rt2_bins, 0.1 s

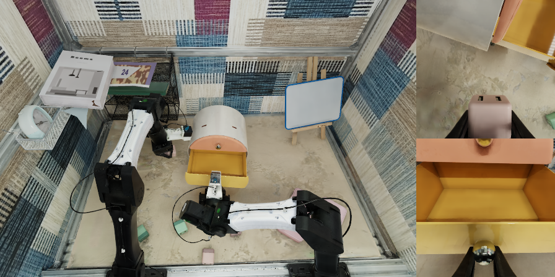R 276 32 129, 92 -12 -37, -13 -99 1, 23. L 403 208 177, 4 -21 -98, -98 -21 0, 41. Camera -117 74 885, 63 -2 -77, -3 -100 0

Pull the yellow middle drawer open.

0 128 128 128 128 128 128 210 128 128 128 128 128 128 169
